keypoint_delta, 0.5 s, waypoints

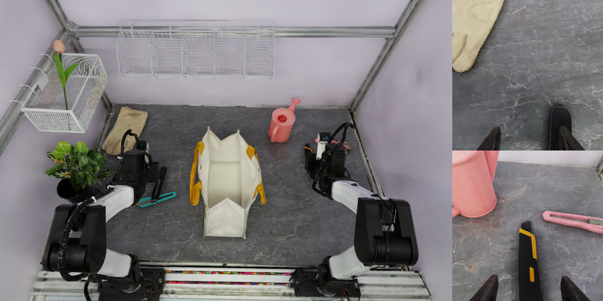R 340 823 523, 8 58 81, 100 -6 -6, 57. L -292 847 491, -7 68 73, 100 7 3, 51. Camera 921, 0 83 55, 100 0 0

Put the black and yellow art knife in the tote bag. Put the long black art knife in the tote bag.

R510477545485575409495578416 L514472508506559406515561422
